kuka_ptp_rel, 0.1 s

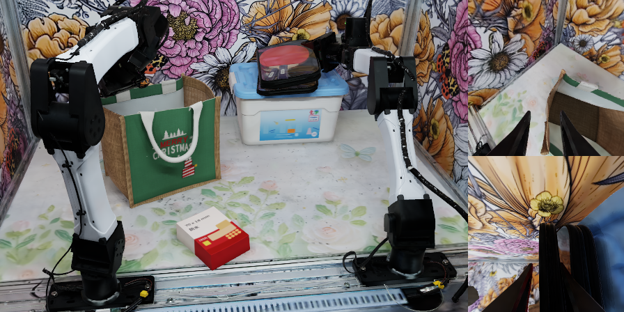R joints -5 140 128 0 -40 72, 681 -248 247, 80 58 -16, -2 -23 -97, 39. L joints -21 85 93 -74 -44 -56, 329 301 290, 53 53 -66, 70 -71 -2, 43. Camera -721 130 717, 86 -10 -50, -11 -99 0

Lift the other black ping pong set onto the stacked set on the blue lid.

R: PTP_REL {A1 0.04, A2 0.89, A3 3.40, A4 -4.28, A5 0.90, A6 -3.67}
R: GRIP(40.1)
L: GRIP(44.9)
